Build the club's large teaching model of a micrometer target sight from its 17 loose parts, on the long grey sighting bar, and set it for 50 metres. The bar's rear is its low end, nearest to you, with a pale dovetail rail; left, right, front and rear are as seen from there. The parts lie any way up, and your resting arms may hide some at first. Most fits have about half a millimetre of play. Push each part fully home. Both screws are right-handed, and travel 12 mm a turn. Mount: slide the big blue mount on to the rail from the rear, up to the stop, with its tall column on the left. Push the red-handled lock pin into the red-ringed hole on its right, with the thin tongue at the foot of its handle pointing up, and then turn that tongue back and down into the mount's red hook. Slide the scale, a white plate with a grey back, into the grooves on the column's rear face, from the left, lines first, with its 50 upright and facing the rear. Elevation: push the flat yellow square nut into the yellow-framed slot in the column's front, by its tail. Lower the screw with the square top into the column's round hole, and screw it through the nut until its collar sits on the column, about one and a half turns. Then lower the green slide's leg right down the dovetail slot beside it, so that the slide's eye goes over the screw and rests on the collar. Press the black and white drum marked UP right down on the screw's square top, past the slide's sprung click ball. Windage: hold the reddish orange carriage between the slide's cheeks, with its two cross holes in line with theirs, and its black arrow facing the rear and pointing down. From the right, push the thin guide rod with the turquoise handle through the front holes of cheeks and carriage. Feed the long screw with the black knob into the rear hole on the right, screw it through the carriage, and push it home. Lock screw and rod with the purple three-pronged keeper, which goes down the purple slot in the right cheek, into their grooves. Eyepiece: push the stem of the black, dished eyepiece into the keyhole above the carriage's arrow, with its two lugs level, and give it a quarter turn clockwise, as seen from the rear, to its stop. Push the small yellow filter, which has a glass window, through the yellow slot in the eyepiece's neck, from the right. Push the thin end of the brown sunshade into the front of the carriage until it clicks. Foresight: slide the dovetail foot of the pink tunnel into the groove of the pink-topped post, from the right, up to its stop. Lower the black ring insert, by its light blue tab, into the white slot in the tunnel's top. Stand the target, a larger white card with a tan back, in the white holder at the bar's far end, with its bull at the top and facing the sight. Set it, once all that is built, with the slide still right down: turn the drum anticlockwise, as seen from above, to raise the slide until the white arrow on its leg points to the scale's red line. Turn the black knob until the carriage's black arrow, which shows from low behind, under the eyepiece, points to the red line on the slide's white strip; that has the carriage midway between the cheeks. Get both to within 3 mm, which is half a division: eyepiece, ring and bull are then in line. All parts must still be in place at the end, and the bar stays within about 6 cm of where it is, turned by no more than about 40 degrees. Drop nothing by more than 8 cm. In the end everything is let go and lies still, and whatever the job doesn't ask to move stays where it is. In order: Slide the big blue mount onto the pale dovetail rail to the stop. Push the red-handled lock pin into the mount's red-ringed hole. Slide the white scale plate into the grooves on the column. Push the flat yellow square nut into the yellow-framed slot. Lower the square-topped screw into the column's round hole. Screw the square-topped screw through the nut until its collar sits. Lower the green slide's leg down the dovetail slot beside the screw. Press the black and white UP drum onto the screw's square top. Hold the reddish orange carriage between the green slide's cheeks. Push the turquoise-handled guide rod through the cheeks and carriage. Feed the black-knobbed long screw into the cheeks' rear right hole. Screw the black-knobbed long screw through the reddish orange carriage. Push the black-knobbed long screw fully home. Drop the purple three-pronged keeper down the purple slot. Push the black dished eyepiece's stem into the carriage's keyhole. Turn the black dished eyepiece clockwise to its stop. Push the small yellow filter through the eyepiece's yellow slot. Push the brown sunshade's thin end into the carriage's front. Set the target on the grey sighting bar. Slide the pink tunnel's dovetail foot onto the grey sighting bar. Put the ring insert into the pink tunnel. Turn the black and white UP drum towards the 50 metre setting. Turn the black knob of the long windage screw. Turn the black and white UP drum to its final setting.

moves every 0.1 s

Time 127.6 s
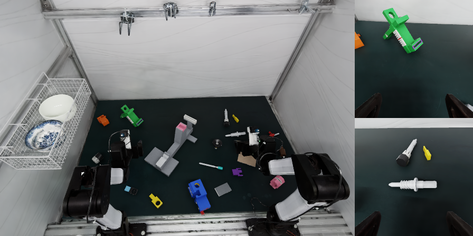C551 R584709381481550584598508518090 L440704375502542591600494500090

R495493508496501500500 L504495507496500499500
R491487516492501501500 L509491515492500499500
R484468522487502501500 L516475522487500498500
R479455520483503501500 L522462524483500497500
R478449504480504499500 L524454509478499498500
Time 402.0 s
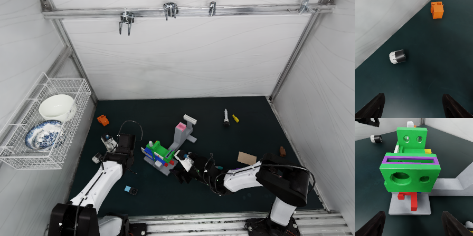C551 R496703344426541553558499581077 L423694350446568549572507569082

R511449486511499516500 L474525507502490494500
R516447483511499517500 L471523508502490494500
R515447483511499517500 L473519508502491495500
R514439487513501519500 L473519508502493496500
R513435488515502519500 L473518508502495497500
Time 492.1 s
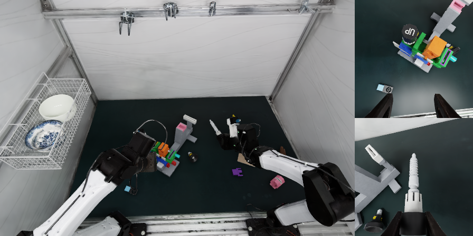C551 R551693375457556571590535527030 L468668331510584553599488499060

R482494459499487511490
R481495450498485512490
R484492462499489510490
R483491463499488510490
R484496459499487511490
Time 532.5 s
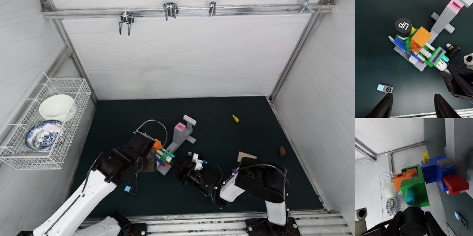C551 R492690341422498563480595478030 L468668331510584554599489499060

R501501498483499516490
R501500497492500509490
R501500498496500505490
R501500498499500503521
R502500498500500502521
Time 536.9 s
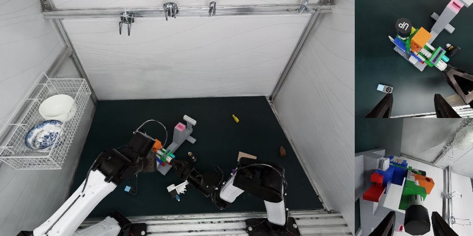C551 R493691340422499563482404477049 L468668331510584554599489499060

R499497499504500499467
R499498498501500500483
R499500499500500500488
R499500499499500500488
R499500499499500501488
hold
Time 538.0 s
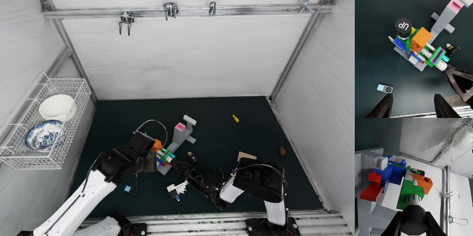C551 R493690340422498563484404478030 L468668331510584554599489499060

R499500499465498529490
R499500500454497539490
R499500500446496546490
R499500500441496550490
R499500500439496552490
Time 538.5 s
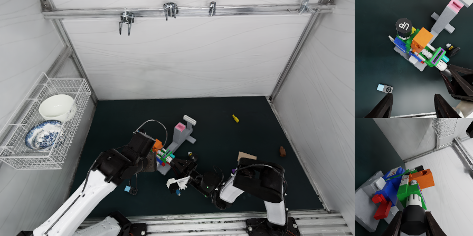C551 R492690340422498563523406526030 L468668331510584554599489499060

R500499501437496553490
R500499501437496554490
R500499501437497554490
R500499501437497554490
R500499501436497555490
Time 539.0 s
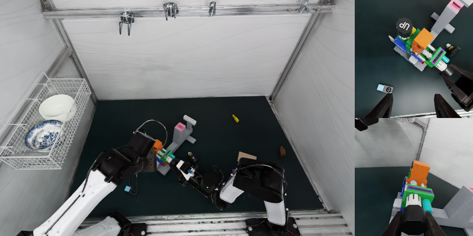C551 R492690340422498562561477576030 L468668331510584554599489499060

R499499501436496555490
R499499501437497555490
R500499501437497554490
R500499502437497554490
R500499502437497554490
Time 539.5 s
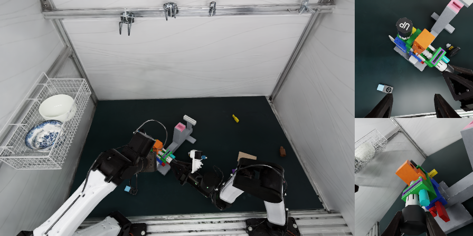C551 R493690340422497562543570557030 L468668331510584554599489499060

R500499502437497554490
R500499502439497552490
R500499502440497551490
R500500502450498543490
R500500502459498535490
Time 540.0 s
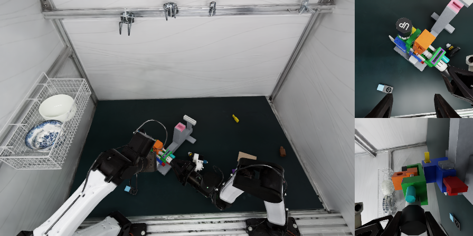C551 R493690340422497563483597485030 L468668331510584554599489499060

R500500502474499522521
R500500502485499513521
R500500502493500506515
R500499502497500503500
R500499502
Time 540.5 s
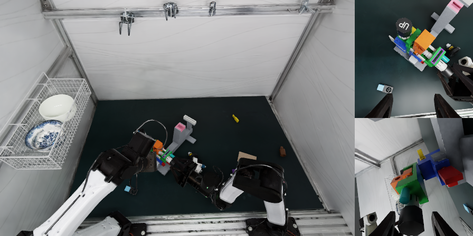C551 R493690340422497563470590467049 L468668331510584554599489499060

R500498502
R500498502
R500498502
R500498502
R500498502
R499498501
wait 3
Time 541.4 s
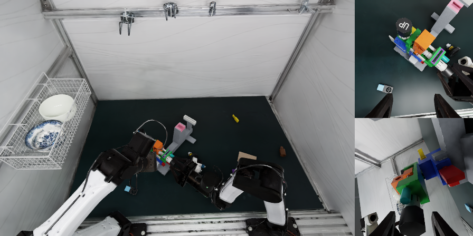C551 R492690340422497563469589467049 L468668331510584554599489499060

hold
R500500500511501491500
R500500500521501483500
R501500500536502470500
R501499500548502460500
R500498500556503453500
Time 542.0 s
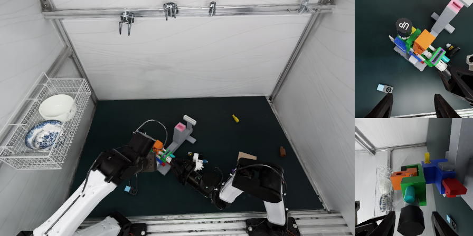C551 R492690340422497563496600500049 L468668331510584554599489499060

R501498500561503449500
R501498500563503447500
R501498500564503446500
R501498500565503446500
R501498500565503446500
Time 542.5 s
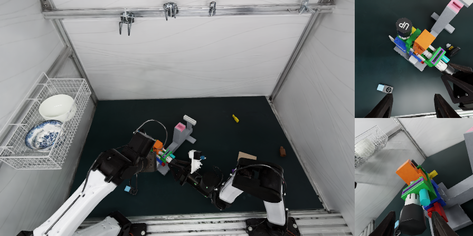C551 R492690340422497562550557565049 L468668331510584554599489499060

R501497500565503446500
R501497499565503446500
R501497499565503446500
R501497500565503446500
R502497499565503446500
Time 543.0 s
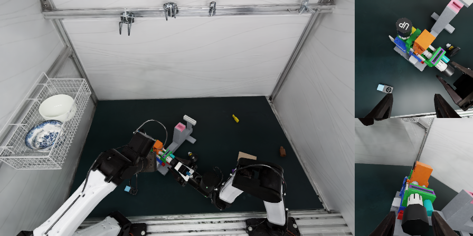C551 R492690340421498562557459571049 L468668331510584554599489499060

R502497499565503446500
R502497499565503446500
R502497499564503446500
R502497499563503447500
R502496499562503448500
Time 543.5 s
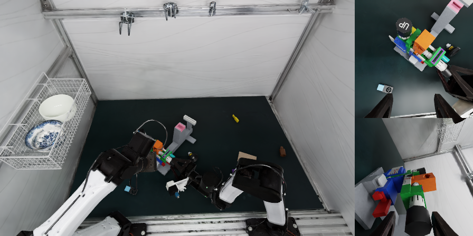C551 R492691340422499562509401509049 L468668331510584554599489499060

R502495499552502457500
R502495499543502465500
R502495499528501478500
R502494499516501488500
R502494499508500495467
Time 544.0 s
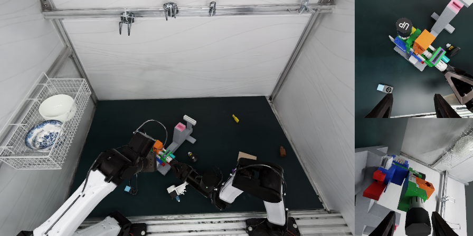C551 R492691340422499563474409467042 L468668331510584554599489499060

R502494499504500499467
R502495499502500500483
R502498499500500500488
R502498499500500500488
R502498499499500501488
R501498499
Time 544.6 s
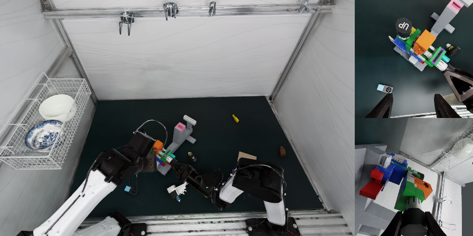C551 R492690340422498562473411464030 L468668331510584554599489499060

R501498499
R501498500
R501498500
hold
hold
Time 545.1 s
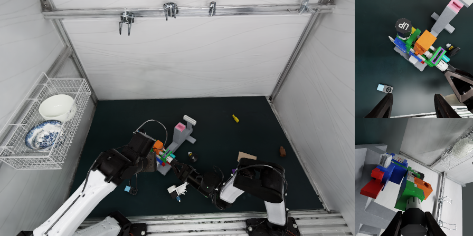C551 R492690340422499562473411464030 L468668331510584554599489499060

hold
R500498500490500509490
R500498500480499518490
R500499501464498531490
R500498501453498541490
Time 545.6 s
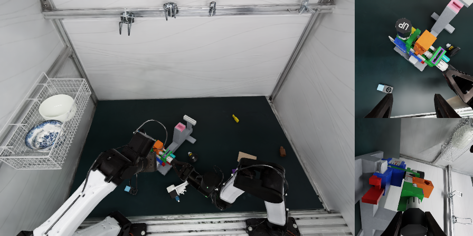C551 R492690339422499562490402485030 L468668331510584554599489499060

R500499500444497548490
R500499500440497551490
R500500501437497553490
R500500500436497554490
R499501501435497554490
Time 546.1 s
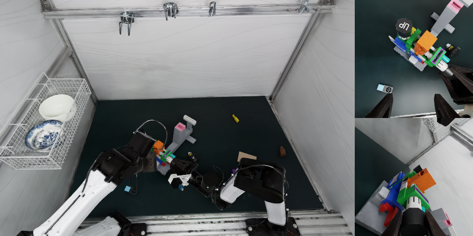C551 R492689340421498562544428553030 L468668331510584554599489499060

R499501500435496555490
R499502500435496555490
R499502500435496555490
R499502500435496555490
R498502500435496555490
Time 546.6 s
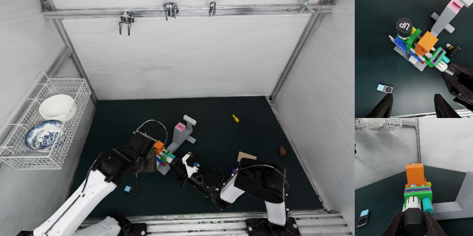C551 R493689340422497563561521576030 L468668331510584554599489499060

R498502500435495555490
R498502499435495555490
R497502499436495555490
R497502499436495555490
R497501499437495554490
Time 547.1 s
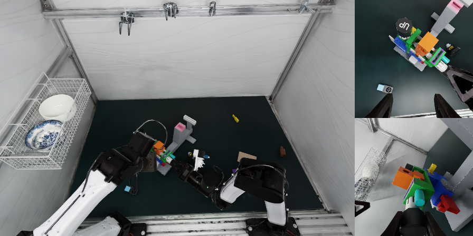C551 R493689341423497564518595526030 L468668331510584554599489499060

R497501499438495553490
R497500499449496545490
R496500498458496537490
R497499498474497524520
R497499499485498514520
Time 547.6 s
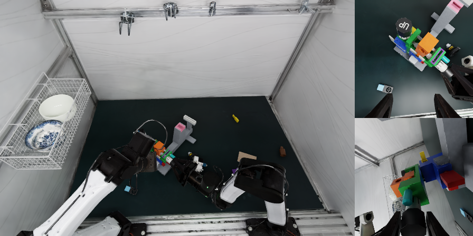C551 R493690341423498564475593473034 L468668331510584554599489499060

R497499499493498507515
R497499499498498504500
R497499499
R497499499
R497500499
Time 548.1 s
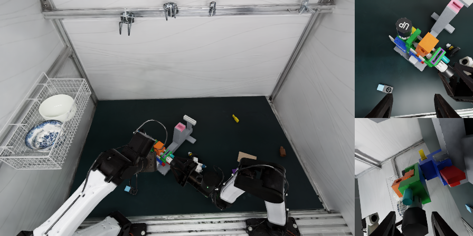C551 R493690340423497564469589467048 L468668331510584554599489499060

R497501499
R498502500
R498503501
R499503501
hold
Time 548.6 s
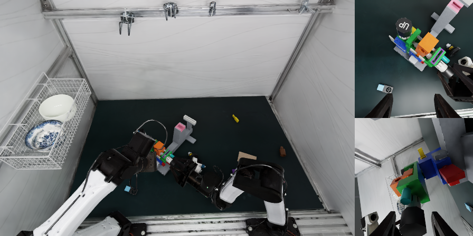C551 R492690340422496563469589467049 L468668331510584554599489499060

hold
hold
hold
hold
hold
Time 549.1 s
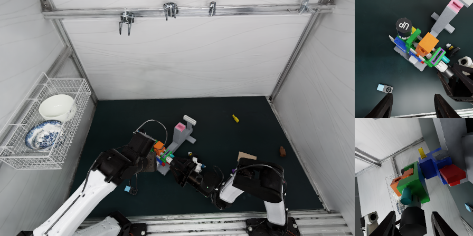C551 R492690340422496563469589467049 L468668331510584554599489499060

R500500501508501493500
R500500500516502486500
R501500500530502474500
R501501500540503466500
R501501500548503459500
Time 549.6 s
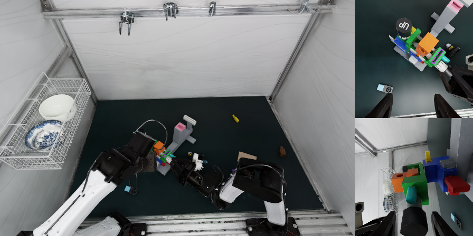C551 R492689340422496562486598489049 L468668331510584554599489499060

R501501499552504456500
R502501499554504454500
R502501499555504453500
R502501499554504453500
R502501499553504454500
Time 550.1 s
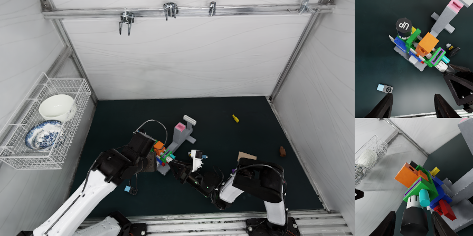C551 R492689340421496562540573556049 L468668331510584554599489499060

R502501499544503462500
R503501499535503469500
R503501499522502480500
R503501499513502488500
R502501499506501494468
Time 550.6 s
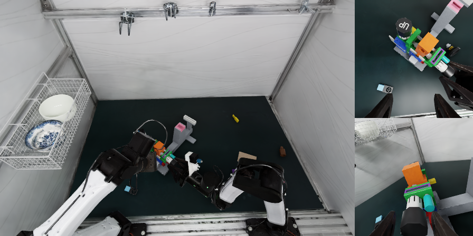C551 R492689340421496562557534575041 L468668331510584554599489499060

R503501499502501497468
R503501499500501498483
R503501499500501499487
R502501499499501499487
R502501498499500500487
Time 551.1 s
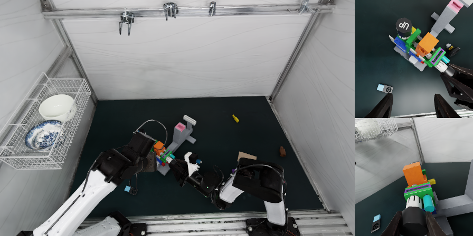C551 R492689340421496562558531576030 L468668331510584554599489499060

R502501499489500508490
R502500500479499517490
R501500501463499530490
R501500501450498540490
R500500501445497545490
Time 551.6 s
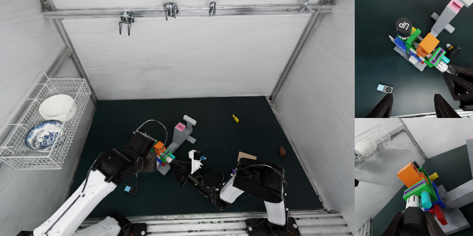C551 R493689340422496562544567560030 L468668331510584554599489499060

R500501501444497546490
R498501501456497536490
R497502501467498527490
R497501500479498516520
R497501500488498509520
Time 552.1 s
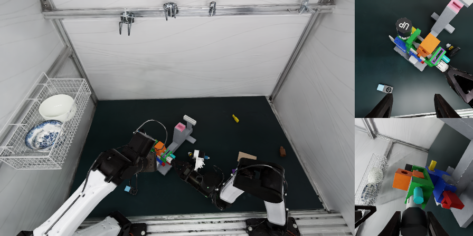C551 R493689340423496563514596524034 L468668331510584554599489499060

R497501500493499505515
R497499500496499503500
R497499499497499502500
R497499500
R497498500
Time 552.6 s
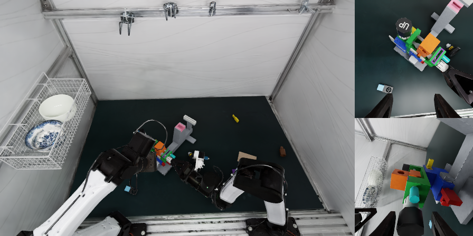C551 R493691340423498563511598517049 L468668331510584554599489499060

R497496500
R497496500
R497495500
R498496500
R499497499
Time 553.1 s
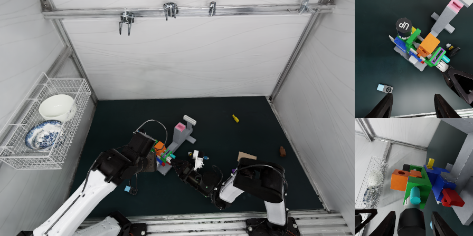C551 R492690341423497563511598517049 L468668331510584554599489499060

R500498499
hold
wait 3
R502500499
R503500498
R504500496
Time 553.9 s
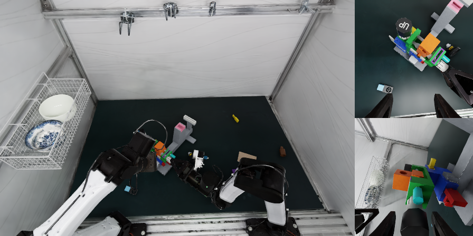C551 R492689340422497563510598517049 L468668331510584554599489499060

R506501496
R505502497500500500468
R504502498500500500468
R503501498501500500483
R503501498501500500487
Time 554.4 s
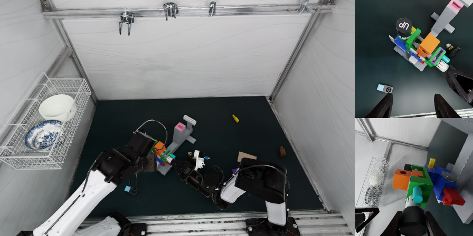C551 R493689340422497563510598517030 L468668331510584554599489499060

R503501498501500500487
R502501498501500500487
R501500500504500498490
R499500501507501495490
R497500503511501492490
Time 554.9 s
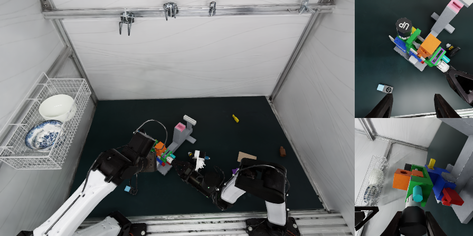C551 R494689340422497563512597519030 L468668331510584554599489499060

R496500505513501489490
R496500505506501496490
R495500505497500503490
R495500504492500507490
R495500504490500509490
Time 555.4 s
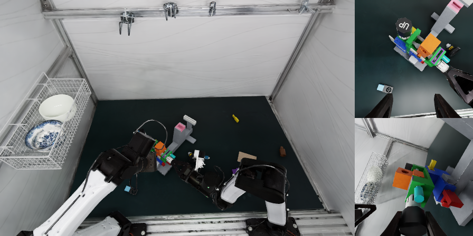C551 R493689340422497563515596523030 L468668331510584554599489499060

R495500504493500507490
R495500504495500505490
R497501502497500503490
R498501500
hold
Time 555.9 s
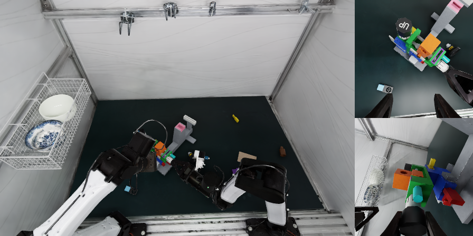C551 R493689340422497563511598519030 L468668331510584554599489499060

hold
R499501502499500501520
R499501502499500501520
R499501502499500501515
R499502501
